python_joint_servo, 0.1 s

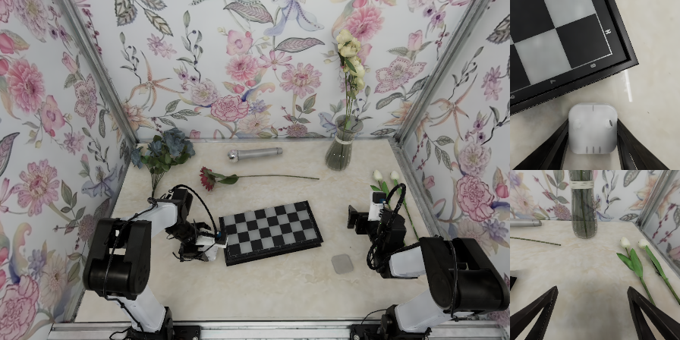R joints -1 90 15 54 0 0, 365 -311 71, 94 -2 -35, -2 -100 1, 95. L joints -6 98 51 -45 25 94, 249 208 16, -8 -42 -91, -99 17 1, 57. Camera -123 48 880, 63 1 -78, 0 -100 -1
right.servo_j([-0.021, 1.578, 0.256, 0.950, -0.005, -0.008])
right.gripper.move(0.095)
left.servo_j([-0.099, 1.703, 0.890, -0.792, 0.439, 1.648])
left.gripper.move(0.057)

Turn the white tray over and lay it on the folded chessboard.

right.servo_j([-0.021, 1.561, 0.253, 0.936, -0.017, -0.001])
left.servo_j([-0.101, 1.694, 0.899, -0.811, 0.431, 1.645])
left.gripper.move(0.053)
